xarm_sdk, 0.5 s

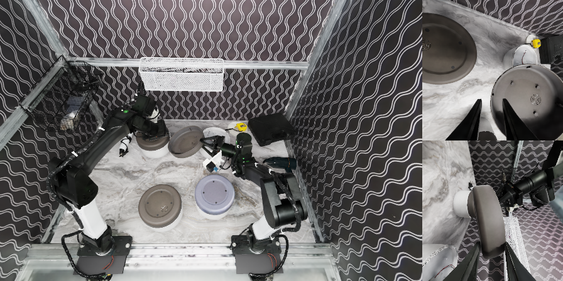R 355 -86 231, 38 92 -5, -3 7 100, 39. L 405 92 227, 40 -34 -85, 3 -92 38, 33. Camera -153 -94 885, 62 -3 -78, -1 -100 3
right.set_servo_cartesian([354.9, -86.0, 230.6, 93.0, 3.0, 157.7])
right.set_gripper_position(354)
left.set_servo_cartesian([404.8, 91.9, 226.6, 156.0, -21.0, 10.9])
left.set_gripper_position(304)

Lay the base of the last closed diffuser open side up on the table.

right.set_servo_cartesian([363.5, -86.9, 229.1, 92.4, 4.3, 154.7])
right.set_gripper_position(230)
left.set_servo_cartesian([401.4, 90.2, 222.3, 156.1, -20.6, 11.4])
left.set_gripper_position(310)
